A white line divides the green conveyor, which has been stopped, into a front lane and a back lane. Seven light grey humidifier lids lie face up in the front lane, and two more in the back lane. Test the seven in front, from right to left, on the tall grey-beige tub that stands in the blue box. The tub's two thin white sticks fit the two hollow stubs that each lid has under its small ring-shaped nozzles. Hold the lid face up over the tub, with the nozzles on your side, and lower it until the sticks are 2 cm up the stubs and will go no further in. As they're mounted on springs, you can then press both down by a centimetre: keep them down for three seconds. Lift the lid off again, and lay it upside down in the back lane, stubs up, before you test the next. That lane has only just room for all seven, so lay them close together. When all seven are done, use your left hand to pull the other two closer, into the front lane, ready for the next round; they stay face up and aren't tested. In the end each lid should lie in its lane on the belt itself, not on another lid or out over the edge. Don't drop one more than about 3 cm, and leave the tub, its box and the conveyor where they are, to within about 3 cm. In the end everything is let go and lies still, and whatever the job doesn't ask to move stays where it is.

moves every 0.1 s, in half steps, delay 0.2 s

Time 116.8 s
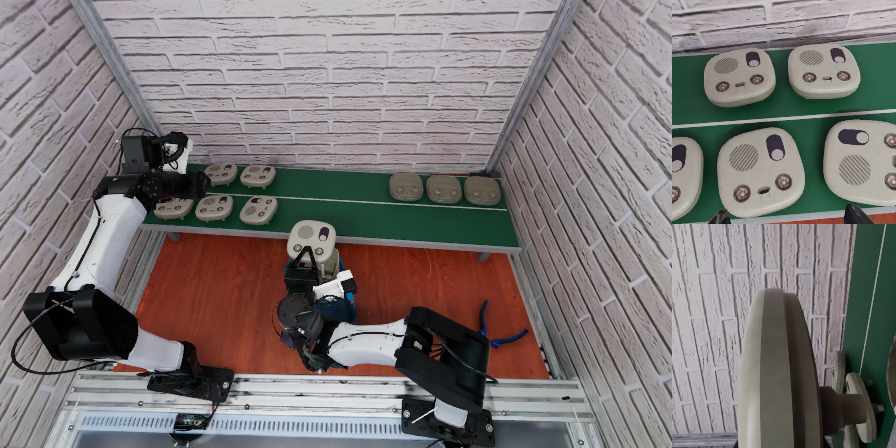C553 R482655349508498600499600502025 L408646397512565575599499486052

R505506490
R505506490
R503504492
R503498497
R504494499
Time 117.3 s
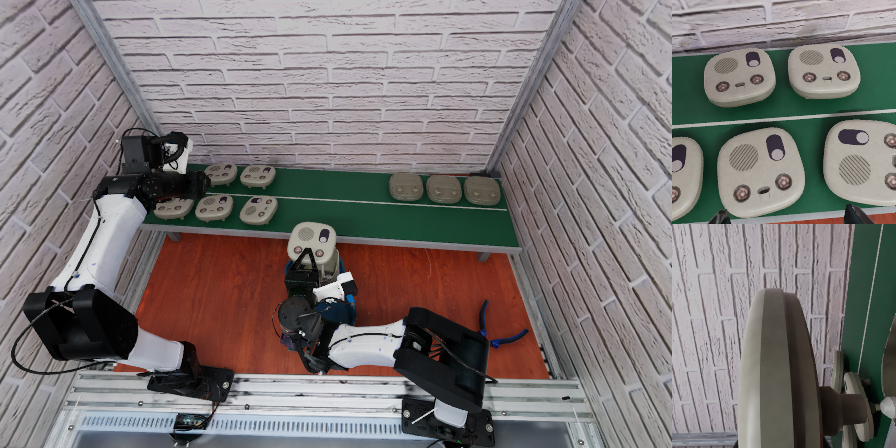C553 R482656348507498600500600502025 L408646397512565575599499486052

R504494499
R504494499
R502494499
R502492499
R502492499
R502492499
R502494499
R500496500
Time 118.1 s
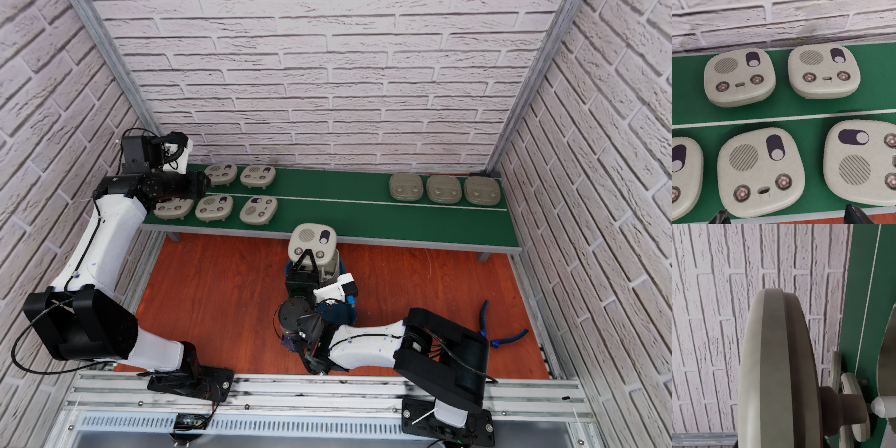C553 R483656348508498600500600502025 L408646397512565575599499486052

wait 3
R499502503499502498490
R499504503500506500490
R499502503
R497502503
R493504503
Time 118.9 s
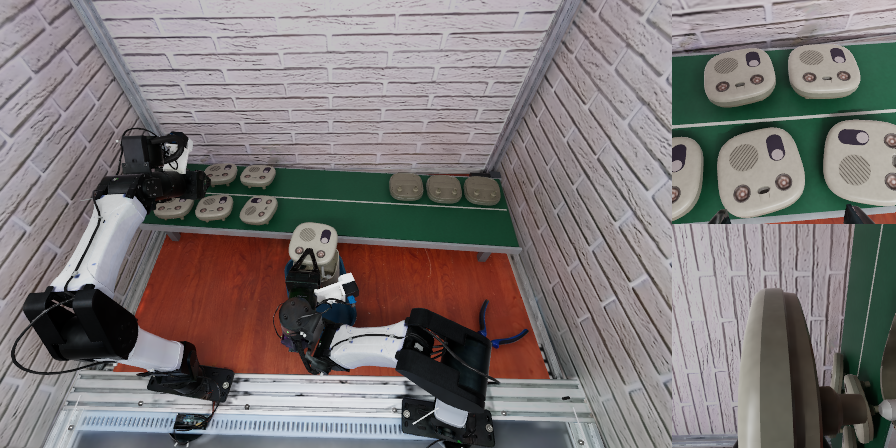C553 R483655348509498600500600502025 L408646397512565575599499486052

R491504504
R491504504
R491504504
R493504503
R496504501
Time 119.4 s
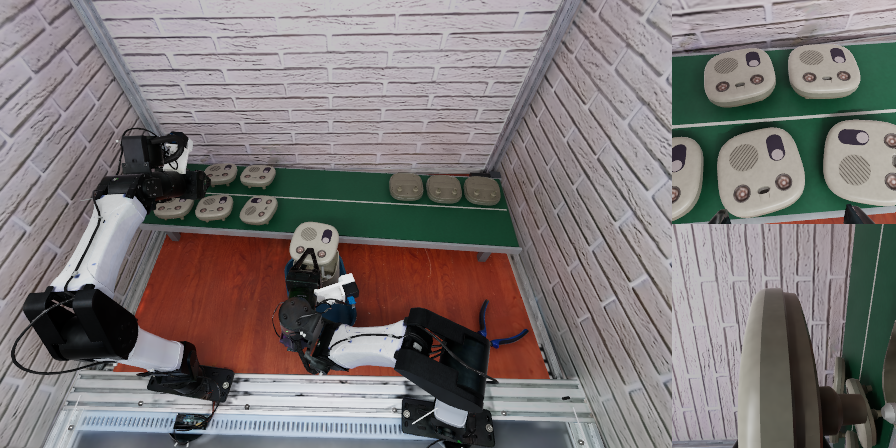C553 R483655348510498599499600502025 L408646397512565575599499486052

hold
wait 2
R500502500
R500506500
R500510500
R500514500
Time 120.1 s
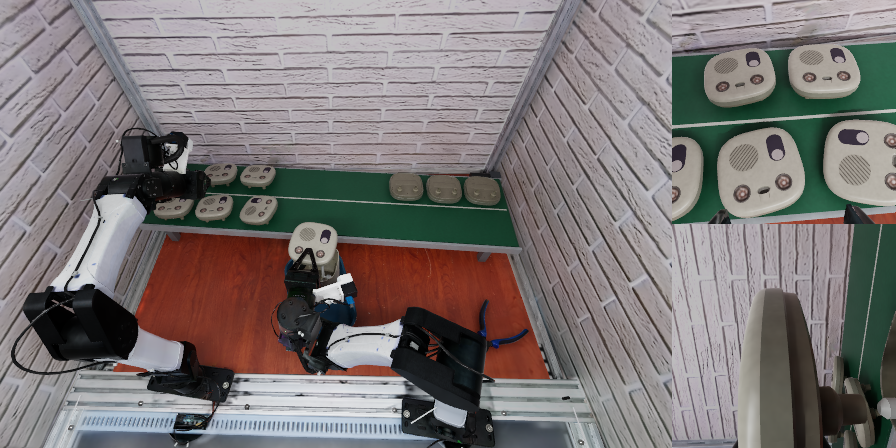C553 R483656348510498599499600502025 L408646397512565575599499486052

R500518500
R502522499
R504528499
R504536499
R504544499
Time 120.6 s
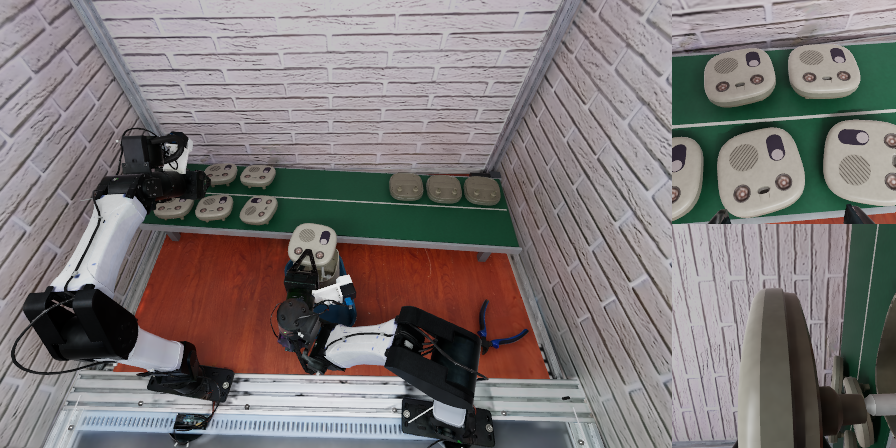C553 R482657348511497599497600503025 L408646397512565575599499486052

R504550499497498493490
R503554497496496489490
R503556497495496487490
R501552497495496487490
R502546499494496485490
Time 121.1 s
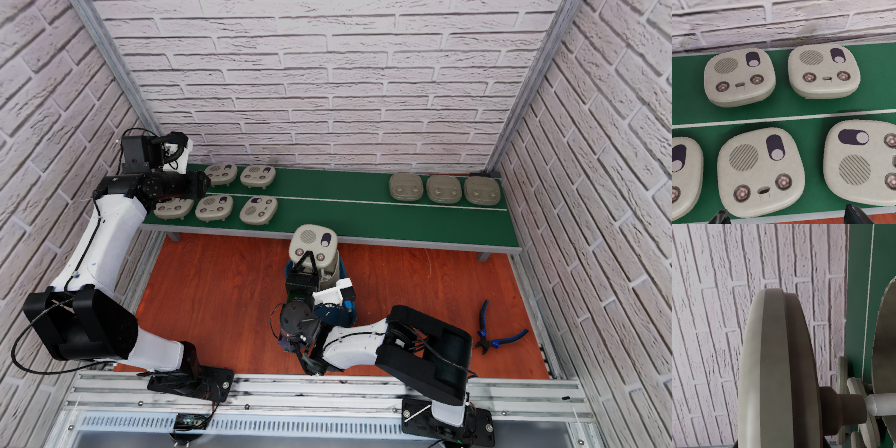C553 R483659348512496599493600505025 L408646397512565575599499486052

R502542499493496483490
R502540499493496483490
R502540499493496483490
R502540499493496483490
R502536499494496485490
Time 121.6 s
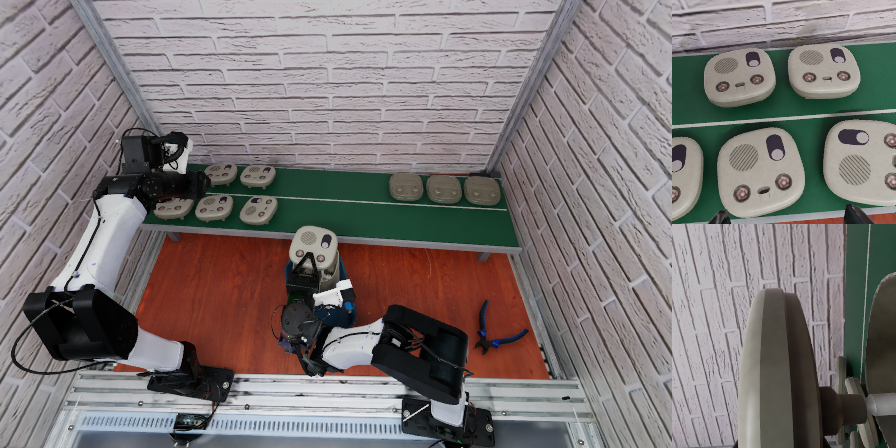C553 R483660348512496599493600505025 L408646397512565575599499486052

R500530500495498487490
R498518501496498491490
hold
R501496502
R501494502
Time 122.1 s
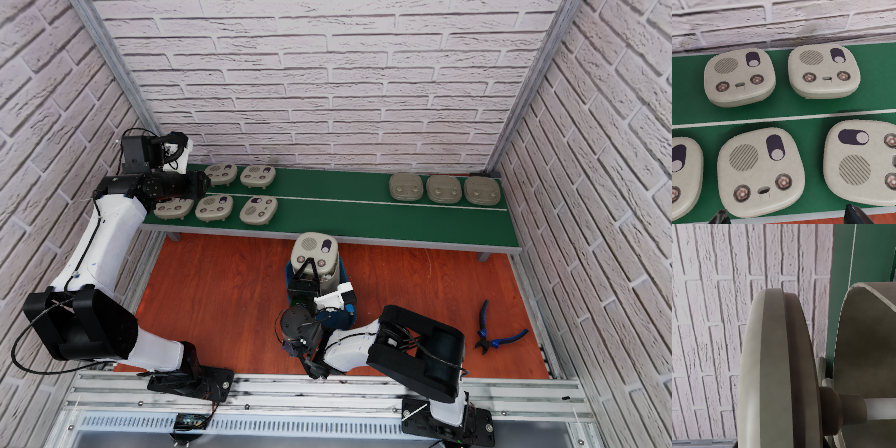C553 R483666348510498599501600502025 L408646397512565575599499486052

R500494500
R500494500
R500494500
R500494500
R500494500
R500494500
R500494500
R500494500
R500494500
R500494500
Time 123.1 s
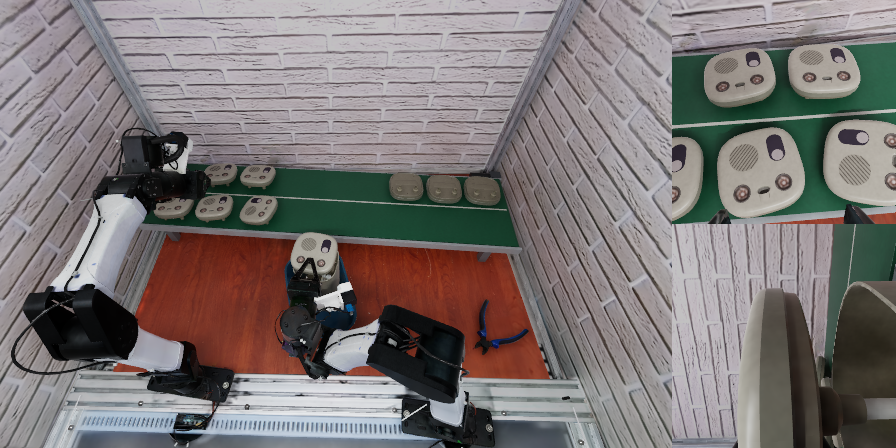C553 R483666348510498599501600502025 L408646397512565575599499486052

R500496500
hold
hold
hold
hold
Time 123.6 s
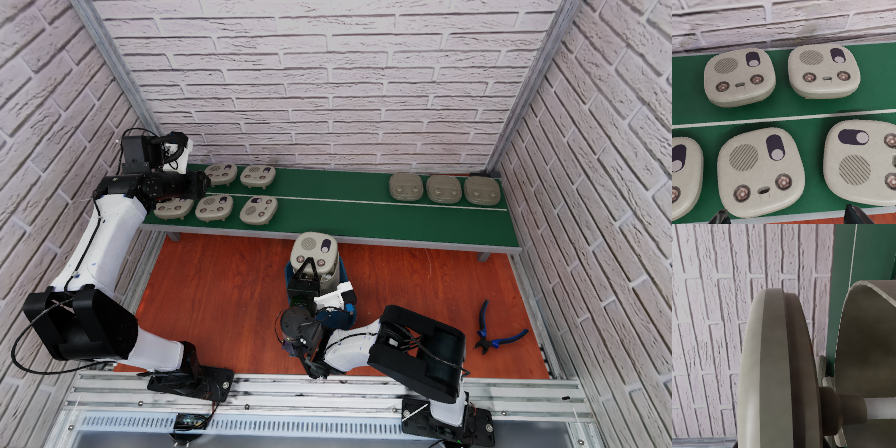C553 R483666348510498600500600502025 L408646397512565575599499486052

hold
hold
hold
hold
hold
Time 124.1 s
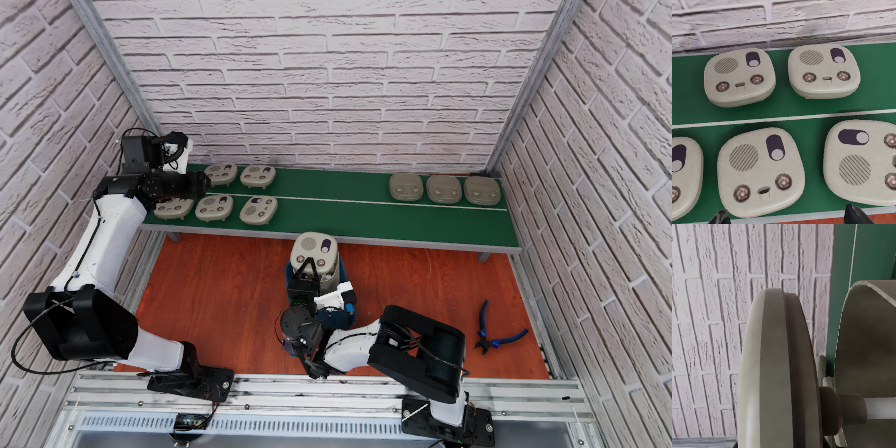C553 R483666348510498600500600502025 L408646397512565575599499486052

hold
hold
hold
hold
hold
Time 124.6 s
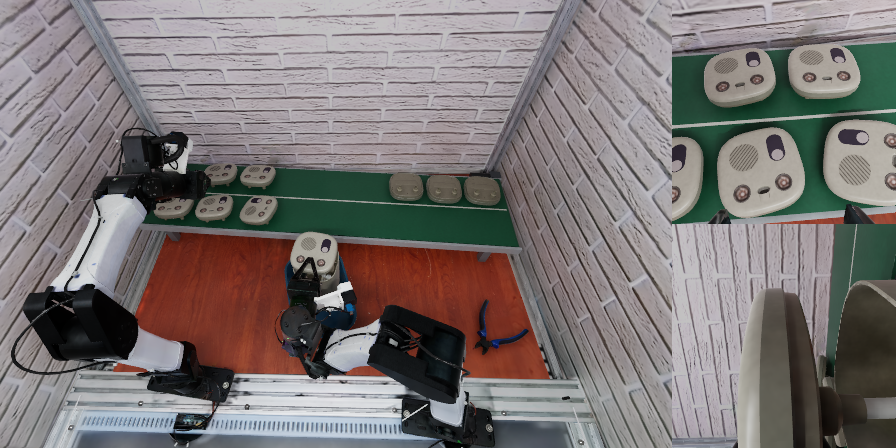C553 R483666348510498600500600502025 L408646397512565575599499486052

hold
hold
hold
hold
hold
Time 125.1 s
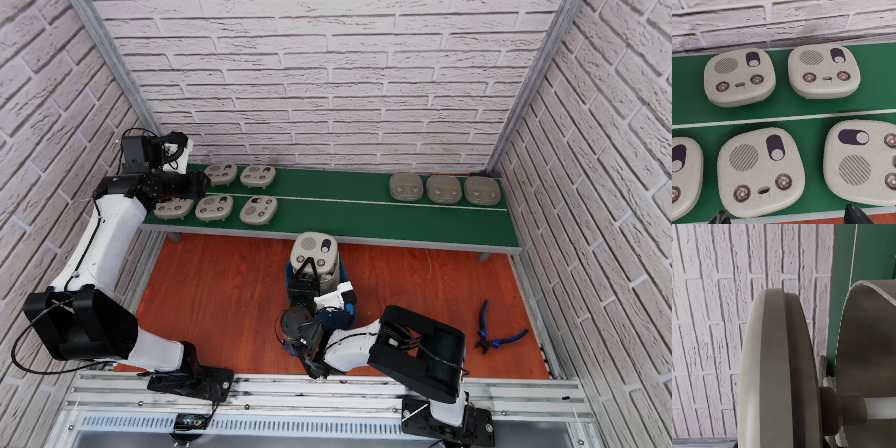C553 R483665348510498600500600502025 L408646397512565575599499486052

hold
hold
hold
hold
hold
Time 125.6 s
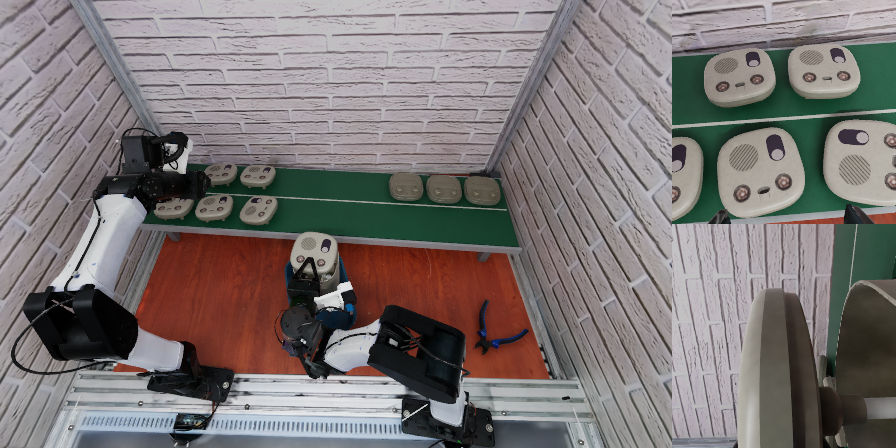C553 R483665348510498600500600502025 L408646397512565575599499486052

hold
R500486500
R500474500
R500462500
R501454502
R501448502
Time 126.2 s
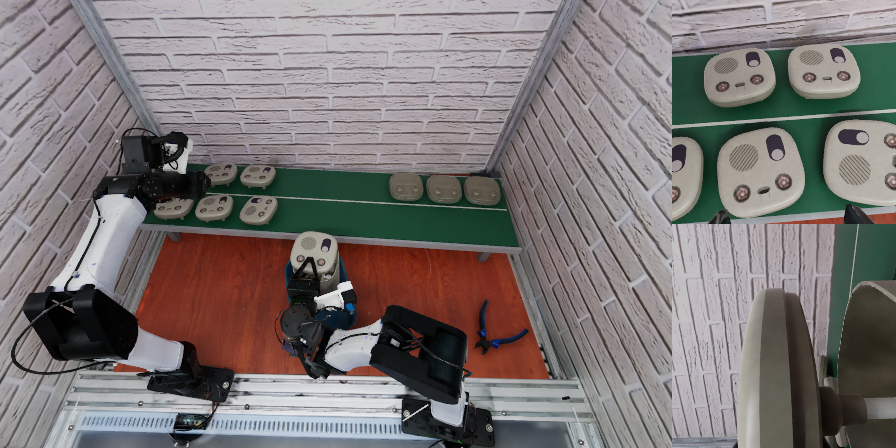C553 R483664348509498600501600502025 L408646397512565575599499486052

R500444500
R500454500502502506490
R502464499503502507490
R503472501503502507490
R503476501503502507490
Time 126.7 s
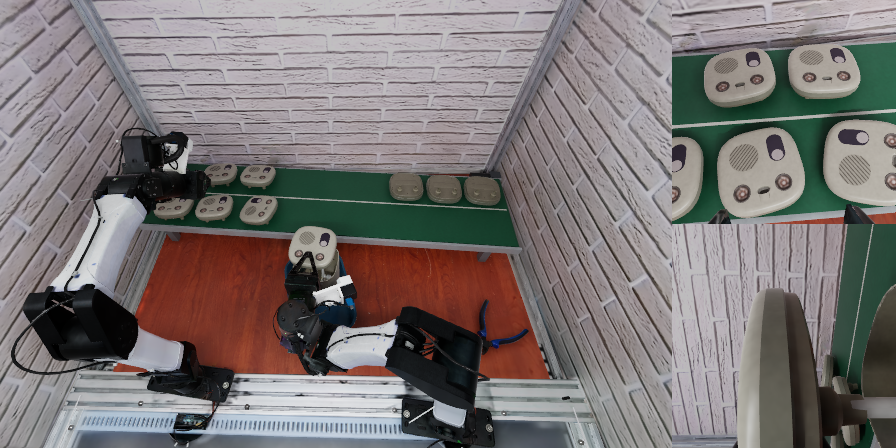C553 R482659348509499600503600501025 L408646397512565575599499486052

R504474500503502507490
R504472499504502509490
R502474499504502509490
R503480501503502507490
R503488501
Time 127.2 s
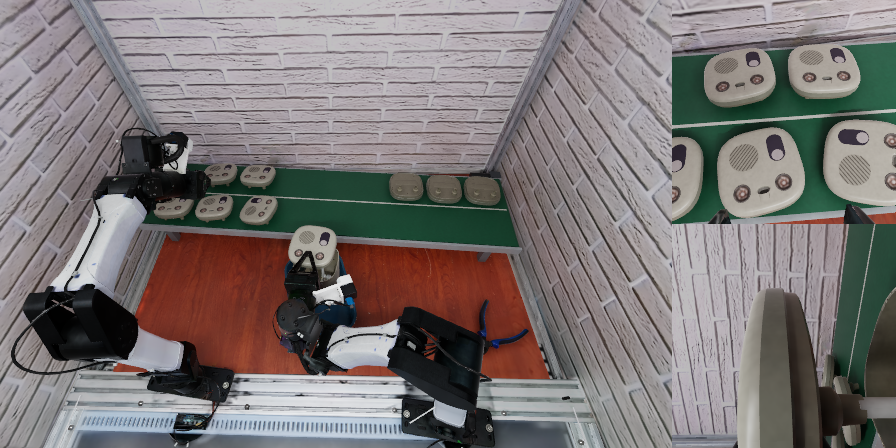C553 R482658348509499600502600501025 L408646397512565575599499486052

R504496499
hold
hold
R502498499499502498490
R500496500498502494490
R499484503497500486490
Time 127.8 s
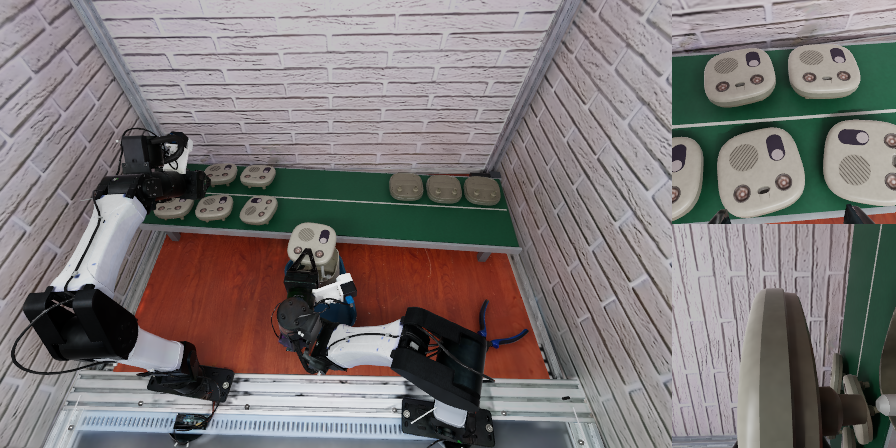C553 R482656348509498600500600502025 L408646397512565575599499486052

R497472508493498477490
R489456521491496454490
R483448534489496433490
R479456562485494407490
R478468582481492385490
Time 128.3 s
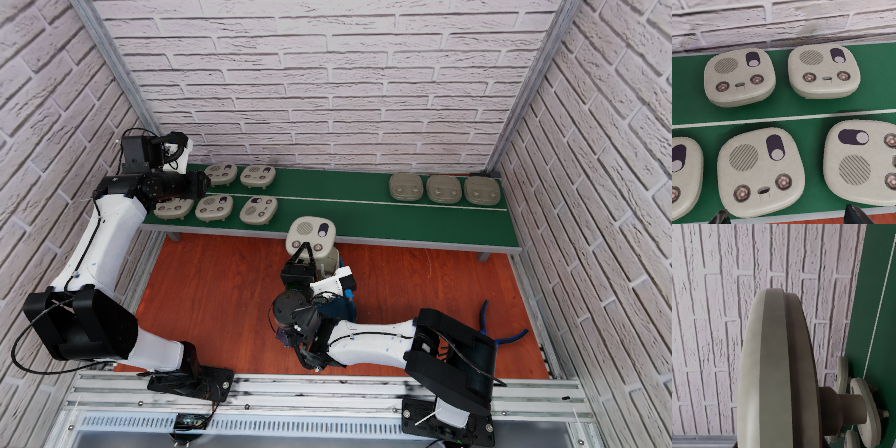C553 R481646350510498600510600501025 L408646397512565575599499486052

R481482595476490372490
R482494602474488366490
R481524606470486362490
R484550607466486359490
R489576609464484357490
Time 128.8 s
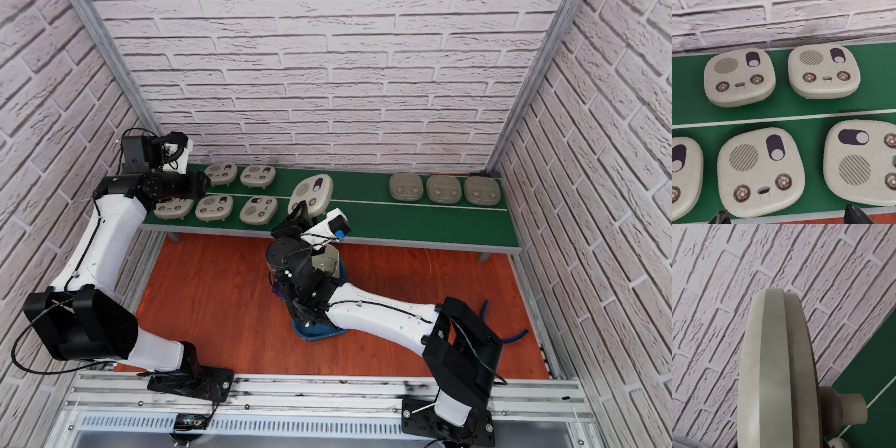C553 R482632366510500599559581494025 L408646397512565575599499486052

R498586610463482360490
R509592610462478363490
R515592610461478367490
R525592608460474370490
R531594606460472374490
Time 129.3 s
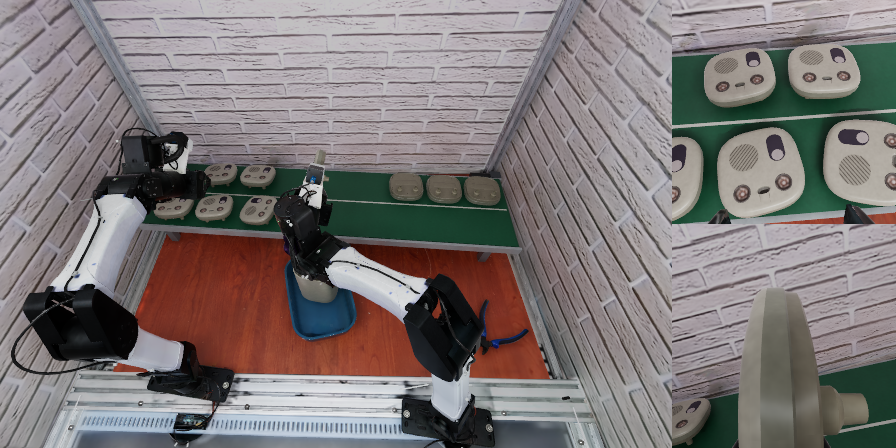C553 R487641390510513599599505490025 L408646397512565575599499486052

R542600602456468376490
R548602601455466378490
R557608598453462379490
R564610593452458381490
R576614586452456388490
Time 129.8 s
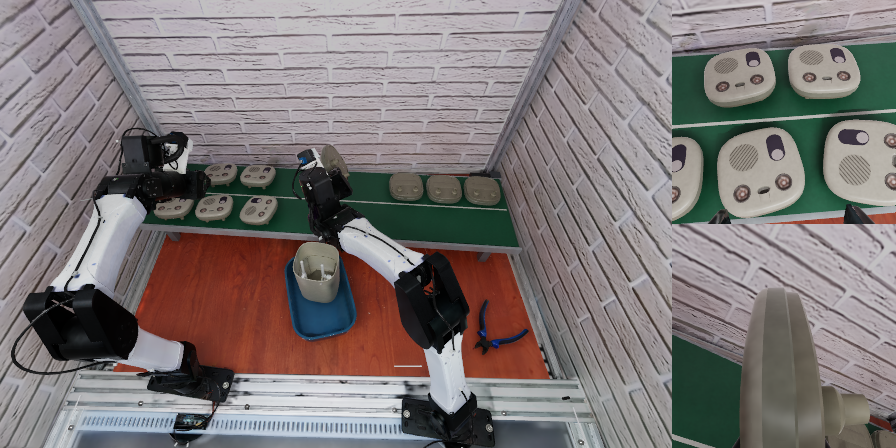C553 R499653411512529595576436510025 L408646397512565575599499486052

R581614582452454394490
R578606575460460413490
R574598568467466431490
R548588552476476456490
R527582541485484472490
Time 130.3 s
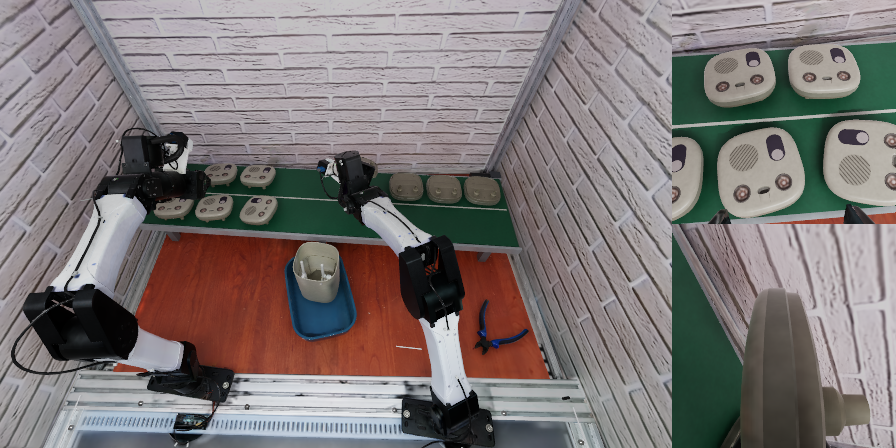C553 R517667426515544588528412539025 L408646397512565575599499486052

R506574528490490485490
R493568522493492492490
R489556517497494497490
R492544518
R493534516
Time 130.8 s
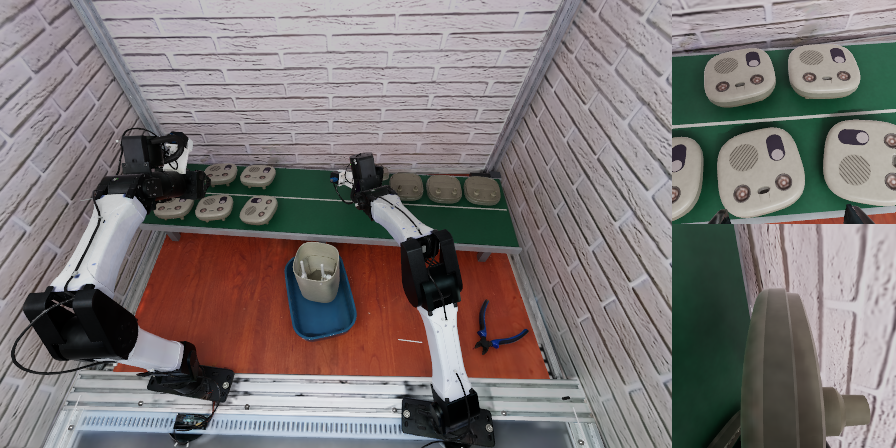C553 R525678431517550585510414550025 L408646397512565575599499486052

R493530516
R492530514
R494532511
R495534510
R496534512
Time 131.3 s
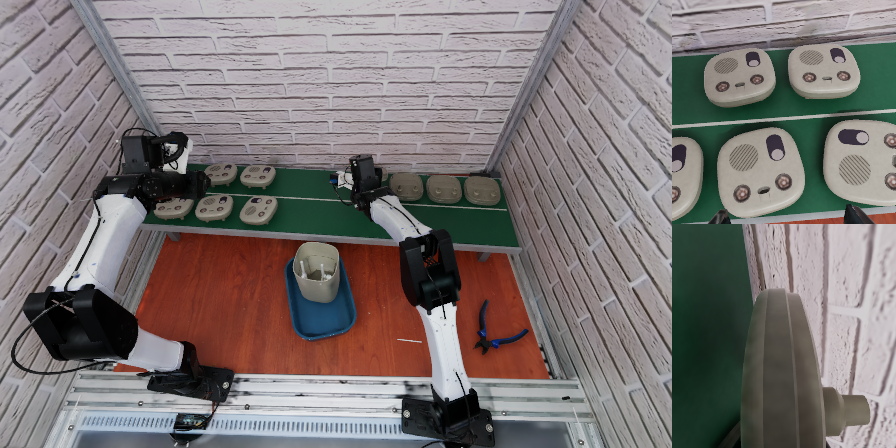C553 R524679432516550585509413549025 L408646397512565575599499486052

R497532508
R498522505
R499504503
R499492503
R500494500
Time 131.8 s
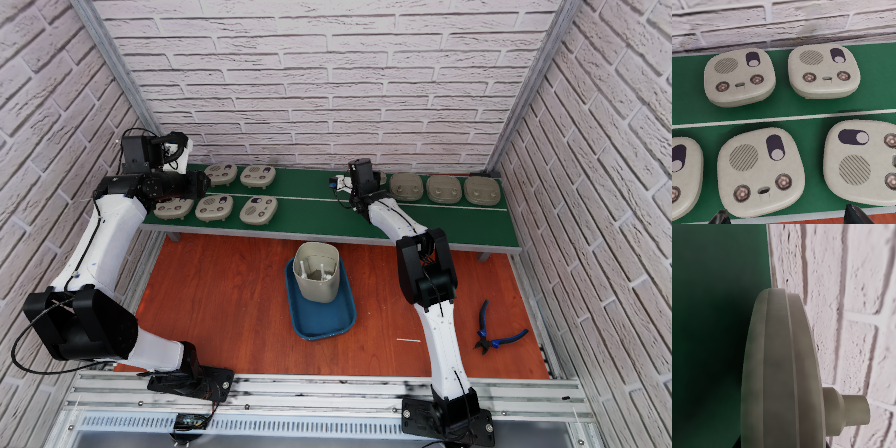C553 R524684433515551585508414550025 L408646397512565575599499486052

R500496500
R500496500
hold
hold
hold
hold
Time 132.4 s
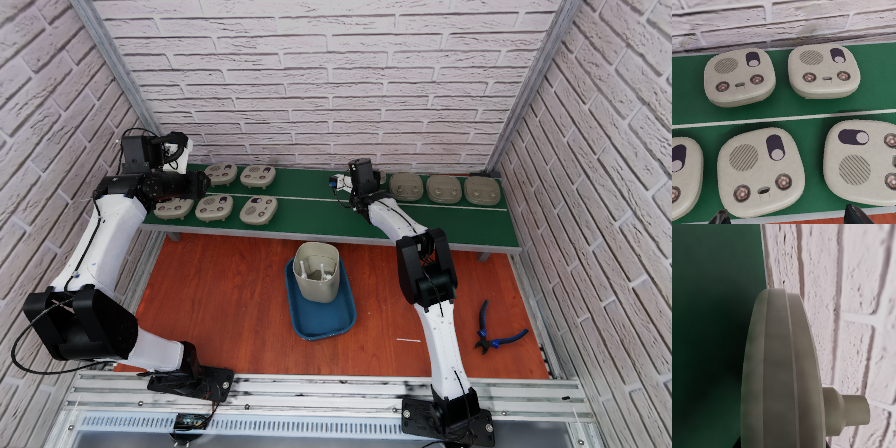C553 R523684433515550585509413549025 L408646397512565575599499486052

hold
R502496499500500500520
R502496499500500500520
R499498498500500500515
R499498498
hold
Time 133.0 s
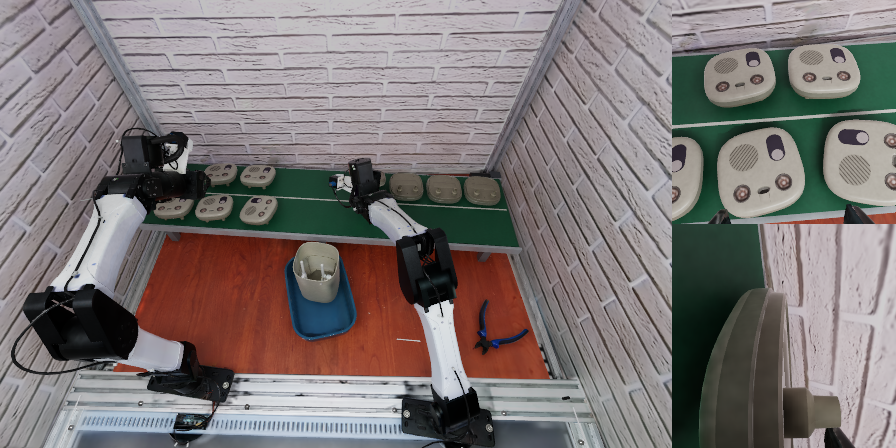C553 R523684434515550585509413549044 L408646397512565575599499486052

hold
R500506496496500500500
R500514494492500501500
R500520494488500502500
R500528494486500501500
R493530483487500501500
R491536471489500500500
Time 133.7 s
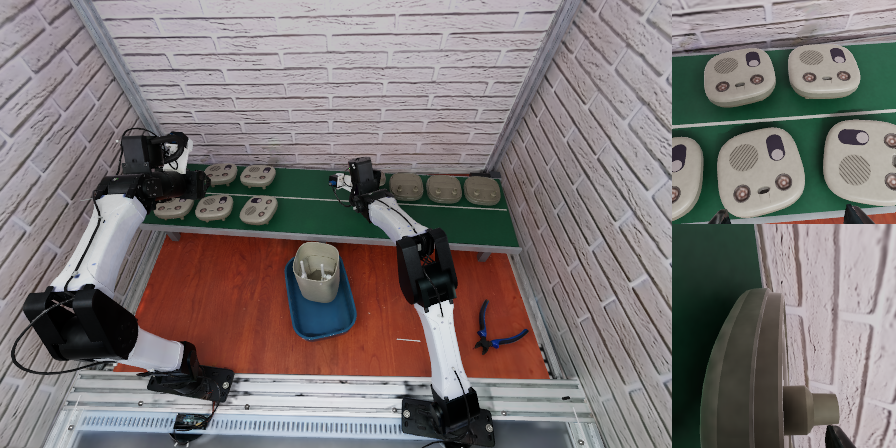C553 R523682434515551585511414549044 L408646397512565575599499486052

R491540454489500498500
R491536439489500498500
R487510434
R482480438
R487478449502498499500
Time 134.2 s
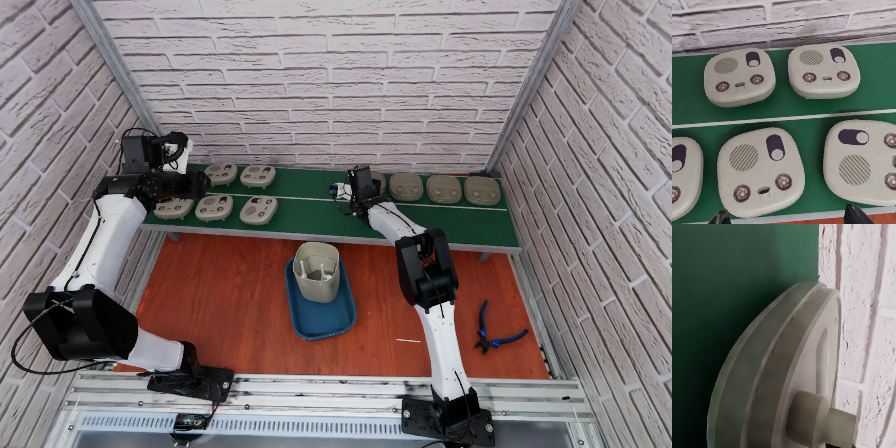C553 R523691427515557581511418556044 L408646397512565575599499486052

R490484463
R498494477
R503510480
R504516481494500496500
R502516482494500496500
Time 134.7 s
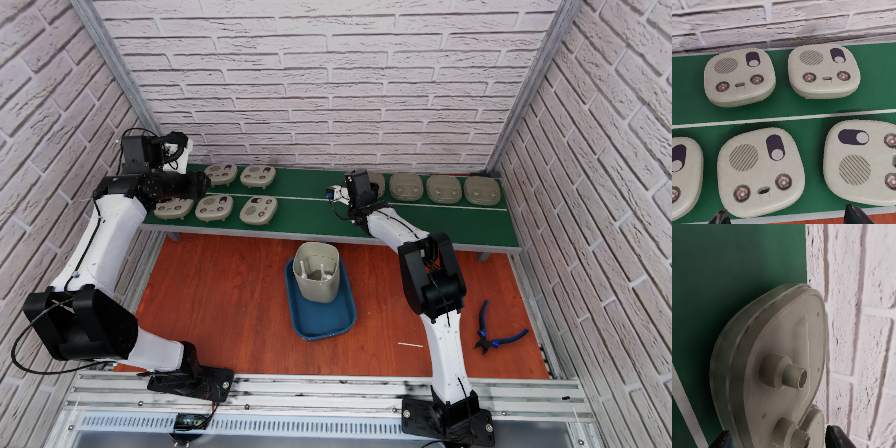C553 R521686422513554583512416553044 L408646397512565575599499486052

R502514482494500496500
R502514482494500496500
R500510483494500496500
R500504489
R500498494
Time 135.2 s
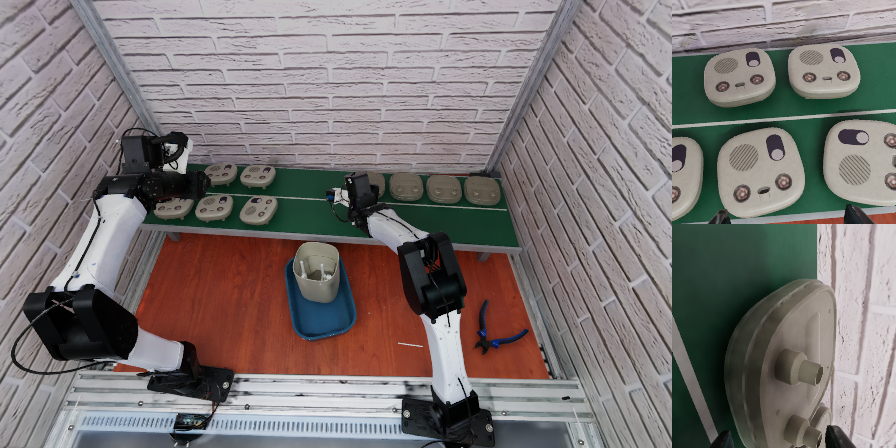C553 R521688421514555582511416554044 L408646397512565575599499486052

R502502495
R502506495
R502508495
R501508497
R502504499
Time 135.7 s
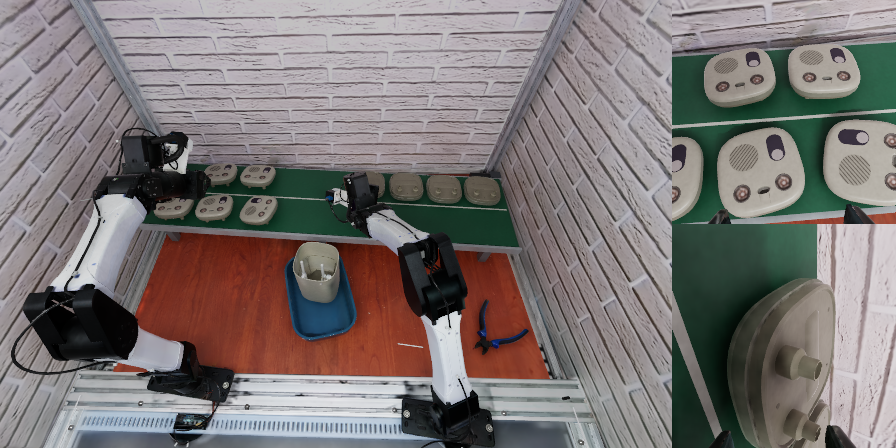C553 R521687420515555582510417554044 L408646397512565575599499486052

hold
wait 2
R501500497 L497510497495494504500
R502498493498502501500 L493518494490490506500
R502484478495504504500 L493542494472480517500
R502466467495508510500 L496562495458472525500
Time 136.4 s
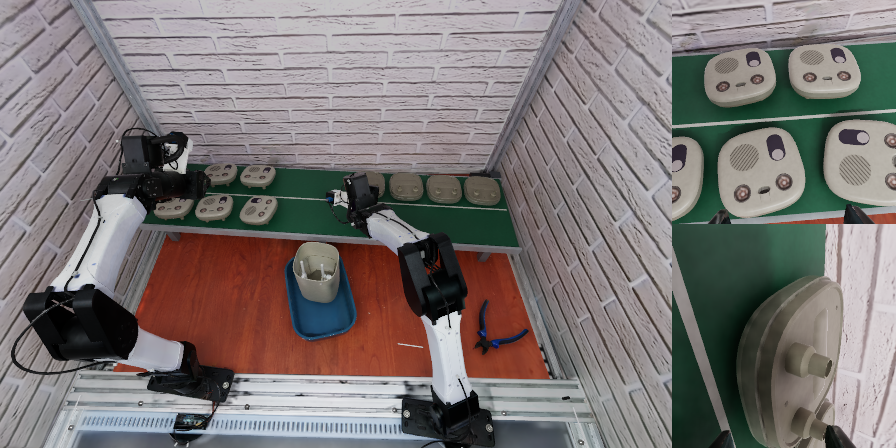C553 R521688420515556581510417555044 L408647397510566575599500487052

R512436454497520531506 L511576502449468541506
R523414448500532549506 L518584497445466556506
R544408438502546570512 L529574491450468571507
R558414428500556584509 L529560487455472584500
R569432417498562593514 L537536484470478595505
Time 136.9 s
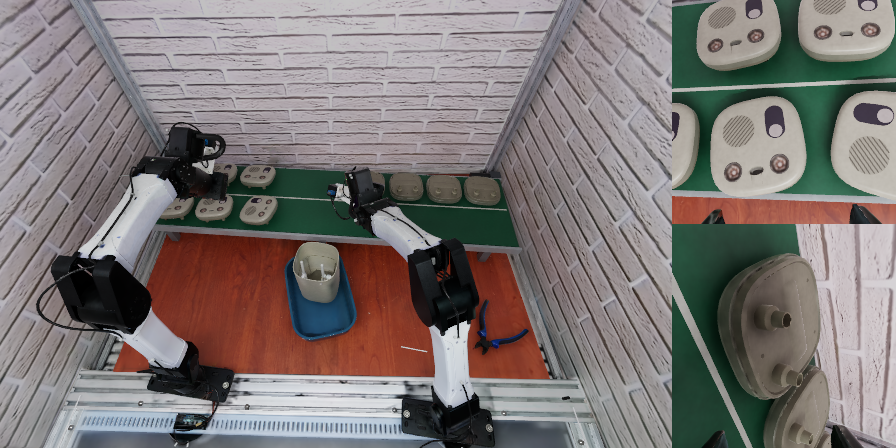C553 R523674412514558580531421552054 L418659400486583554598521494059

R578446414495568598510 L540518487482486603500
R575458406493572599515 L560508488496498605505
R569462400494572601510 L573502495506506605500
R561466397495570597514 L582514496514514591500
R558470396495568592509 L585526497519518576500
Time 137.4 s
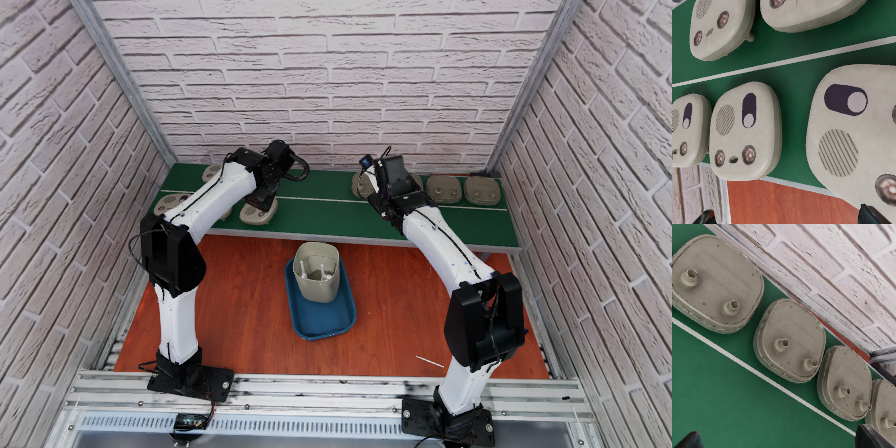C553 R537657397512562578581449528075 L436668401448571547577563489065

R548478413496558577510 L552538497515514556500
R536486428496546562506 L528542500513510538500
R521502455494530541500 L495540504508502527500
R512514476495518526500 L482542503504498522500
R505520492493510516500 L482536503501498519500
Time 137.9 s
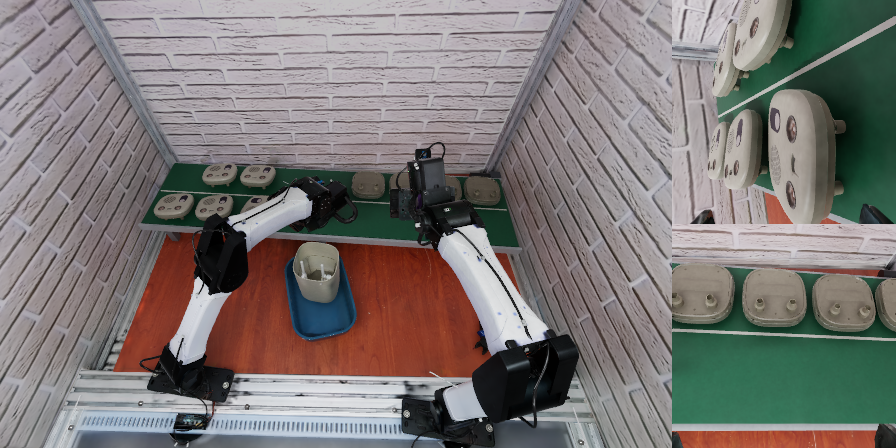C553 R547646379510564576600493493091 L454677400435548558550585486066

R504522499495506508500 L479534502498498518500
R503516501496502506500 L478524500498498516500
R503514503 L478518500498498516500
R502510506 L480512499498498516500
R502508506 L480510499498498516500
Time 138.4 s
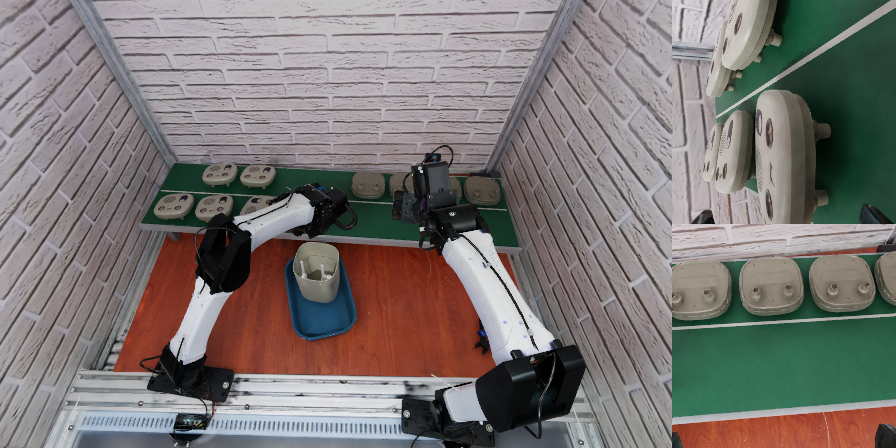C553 R548647376509566574599500488091 L454682400433546559548587487066

R501508504 L480510497498498516500
R500506504 L480510499498498516500
R500506504 L482510498497498514500
R500506504 L488508496496498512500
R500506504 L492502495497500508500
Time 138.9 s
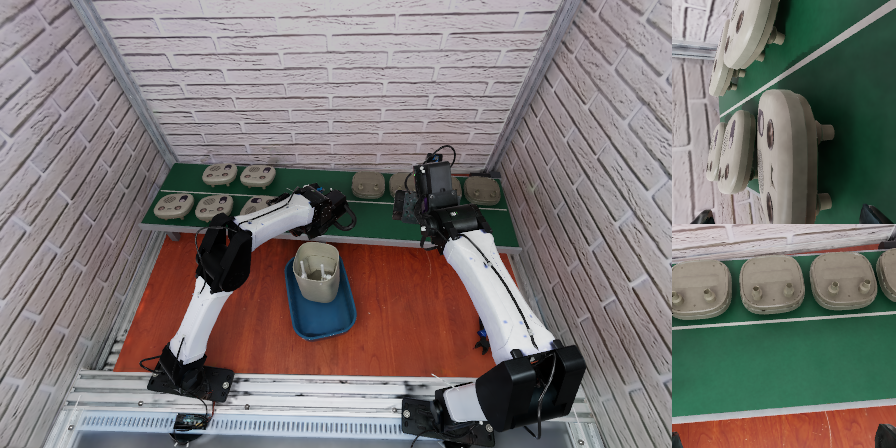C553 R548647376508567574599501488091 L452683401431543559545589488066

R500506504 L497498497
R500506504 L499494498
R500504504 L502494499
L502494499
L502494499
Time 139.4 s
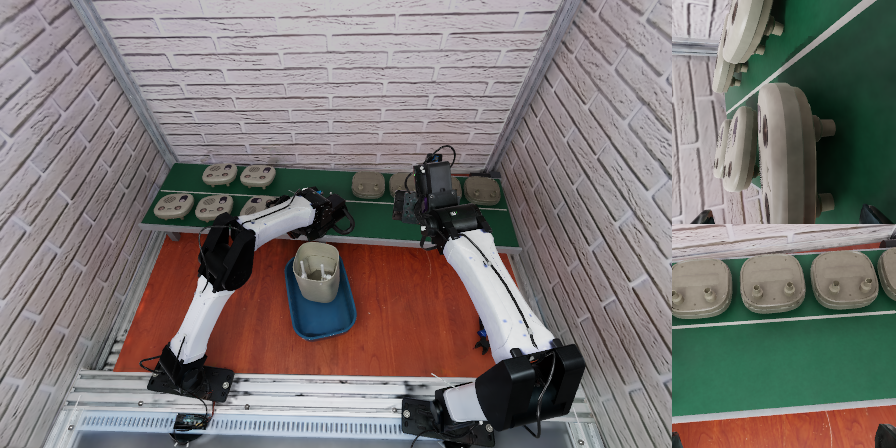C553 R548647376508567574599501488091 L451684400429541558541590487066

L503494501
L503494501
L503494501
L503494501
L503496501
L503496501
L503496501
L503496501
L503496507503502497500
L502498512
L491502521
L477504528
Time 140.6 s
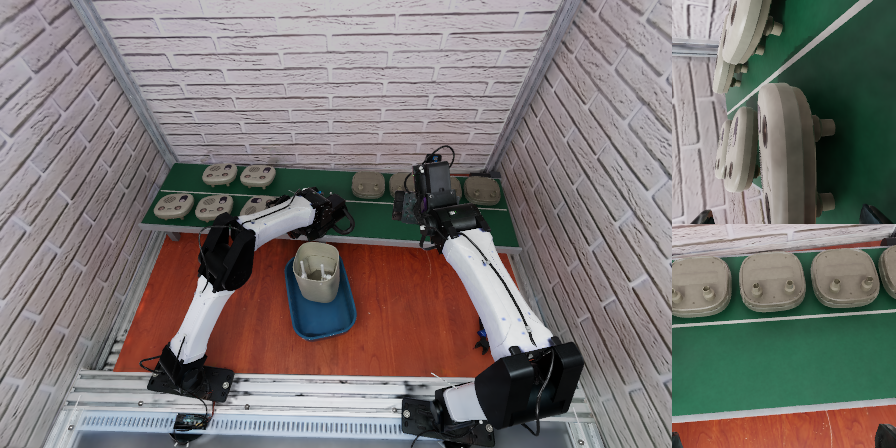C553 R548648377508567574599501488091 L451684401430541558541590486066

L463504532
L457500532
L461494528
L468490523505500496500
L481490516
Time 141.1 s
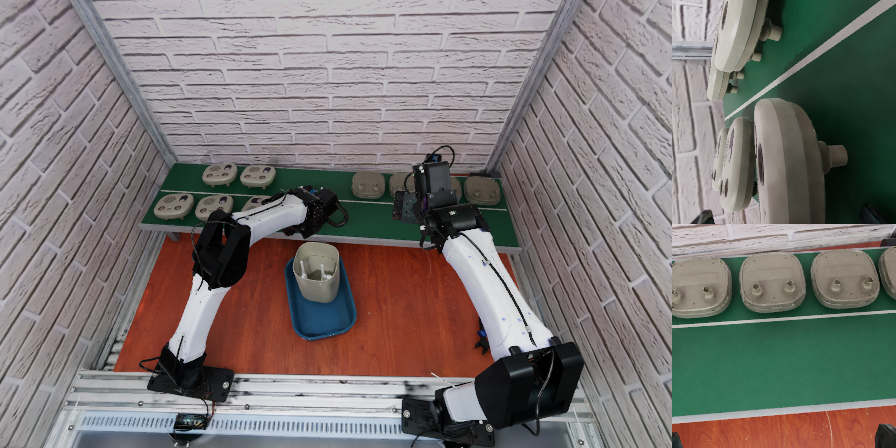C553 R548648377508567574599501488091 L445687405429541557540590485066

L487492511
L493494505
L496494501
L496492501
L496492500
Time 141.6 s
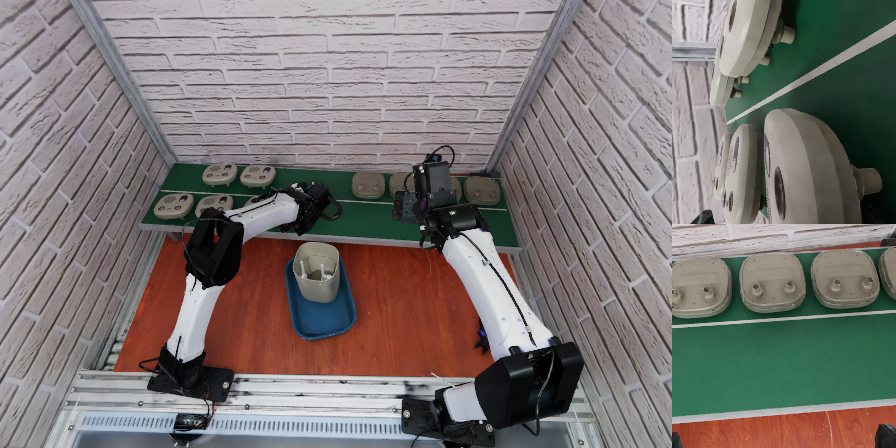C553 R548648377508567574599501488091 L442686407429541558540590485066

L496494500
L496496501
hold
hold
L501504497
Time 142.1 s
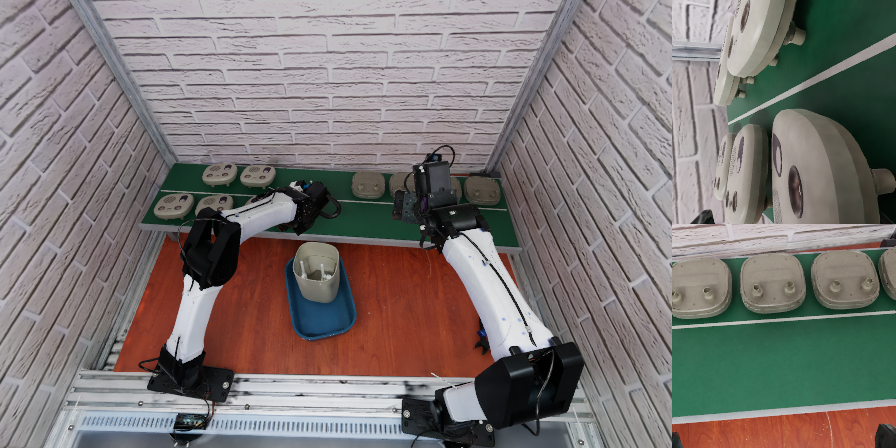C553 R548648377508567574599501488091 L442685407430541558542590487066

L501504497
L501504497
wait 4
L502502499498500501460
L502502499498500501460
L500500500499500503465
L500500500501500502486
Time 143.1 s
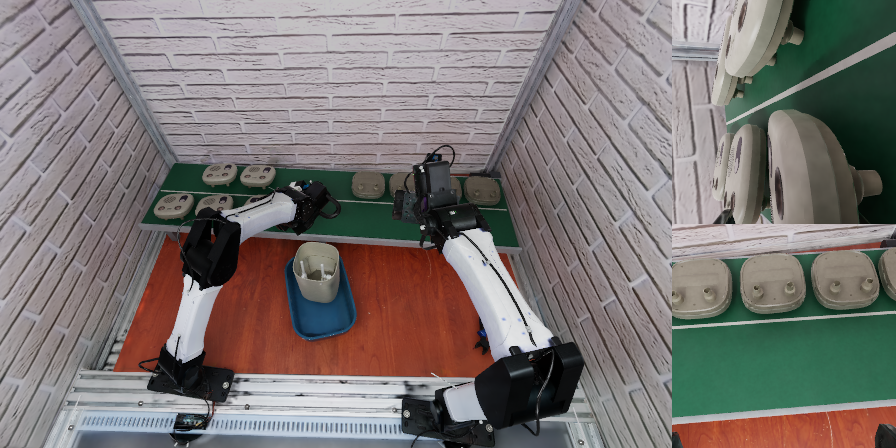C553 R548648377508567574599501488091 L442685407430542558542590486027

L501500502501500502488
L501500502501500502488
L501500502501500502488
L499496498499500503490
L498490494497498503490
L501470491493500505490
L506448489493502505490
L530420495496512501490
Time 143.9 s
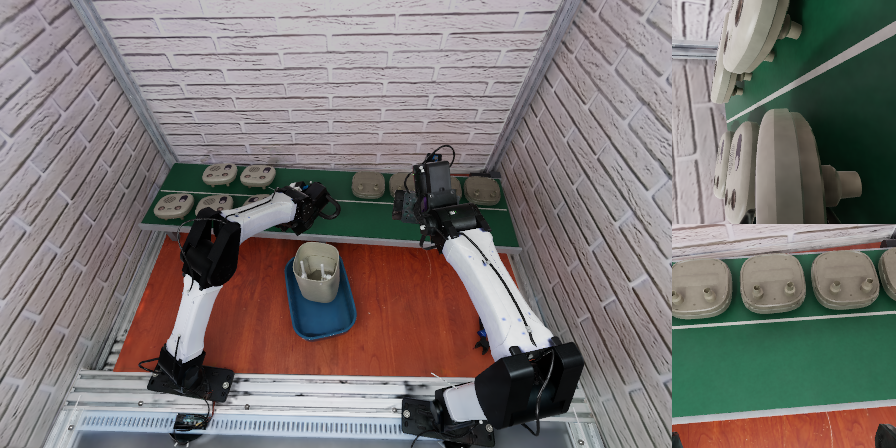C553 R548648377508567574599501488091 L441685406429542557541590484026

L554400494499522496490
L585376482500542494490
L607352471505556490490
L621344457510568487490
L628356448513574489490
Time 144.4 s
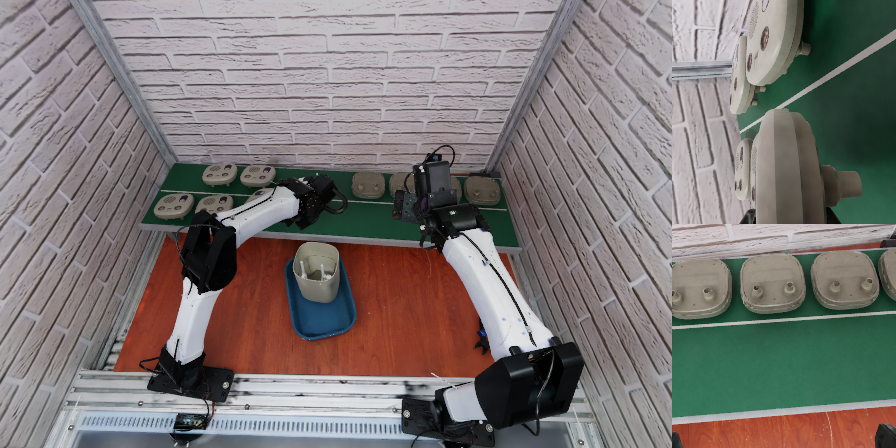C553 R548648377508567574599501488091 L452671403440546565539588473026

L624386437516580496490
L622408433517582500490
L611416422525582503490
L606406418532582500490
L592402411541578495490
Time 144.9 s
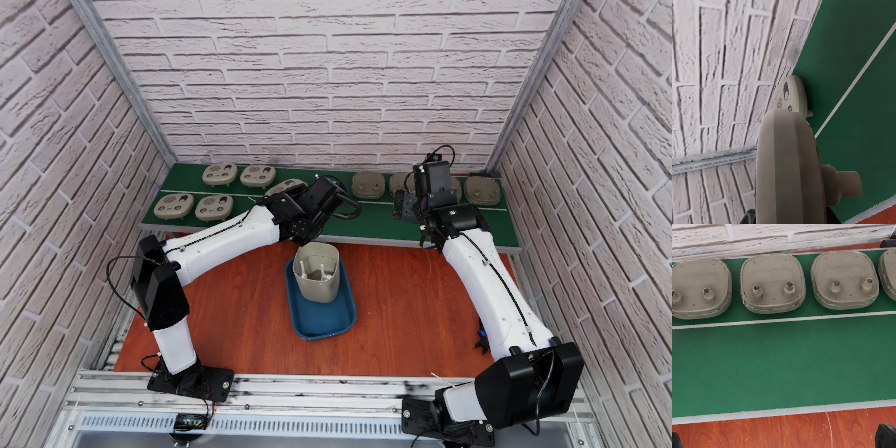C553 R548648377508567574599501488091 L474652386480544588523589461026

L580398409548574490490
L566408410551566489490
L555418410553562486490
L539432412554554483490
L525436411553550482490
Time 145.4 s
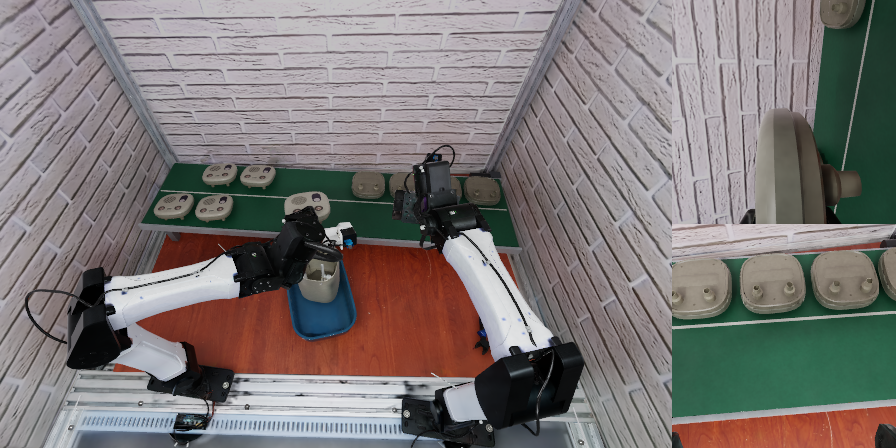C553 R548648377508567574599501488091 L484646366518530594502595469026

L514448420550542479490
L506456427546536474490
L504474449535526474490
L503490464525520475490
L505490481518512476490
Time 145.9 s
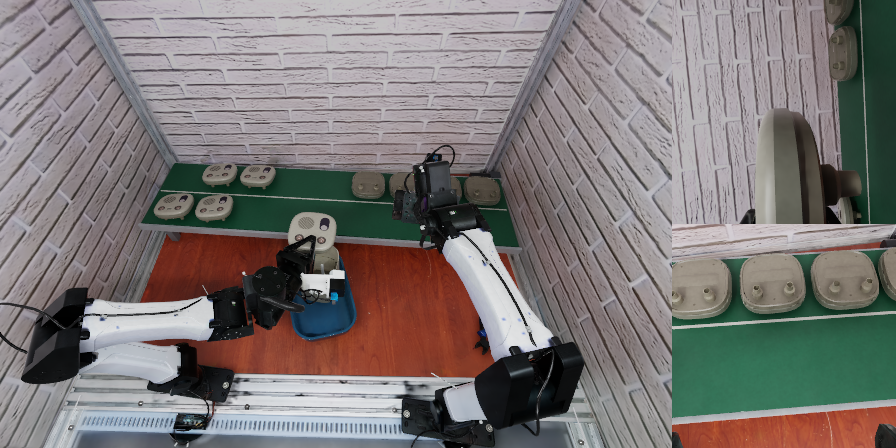C553 R548648377508567574599501488091 L485652349544511589492599492026

L508492488515510477490
L512486493512508480490
L512484493510508481490
L512482493507508484490
L512486493506508487490
